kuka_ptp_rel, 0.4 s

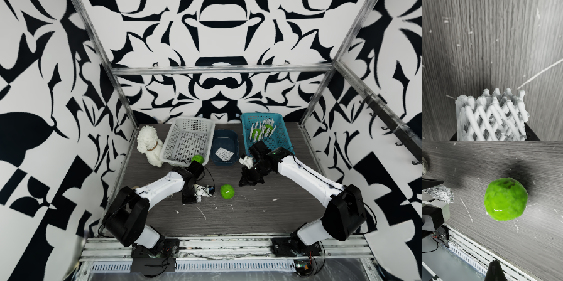R joints 30 87 71 -60 -30 27, 227 -72 156, -8 54 -84, 11 -83 -54, 0. L joints -33 86 51 -50 2 54, 206 157 48, 3 -7 -100, -100 -5 -3, 42. Camera -127 63 907, 63 0 -78, -1 -100 0

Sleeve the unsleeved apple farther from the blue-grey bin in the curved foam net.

L: PTP_REL {A1 7.04, A2 -5.26, A3 -6.48, A4 8.56, A5 13.89, A6 3.05}
L: GRIP(41.8)
